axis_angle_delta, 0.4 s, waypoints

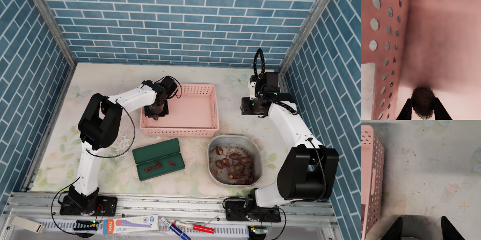R 376 -299 155, 52 4 -86, 6 -100 -1, 48. L 407 92 34, 27 14 -95, 19 -98 -9, 28. Camera -143 -18 877, 53 -1 -85, 3 -100 2

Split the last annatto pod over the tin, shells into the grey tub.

right position: -1.8 10.0 0.8; rotation: 0.21 -0.75 0.63 33.2; gripper: 4.8
left position: -1.1 -0.4 2.3; rotation: -0.48 0.57 0.67 5.8; gripper: 2.2
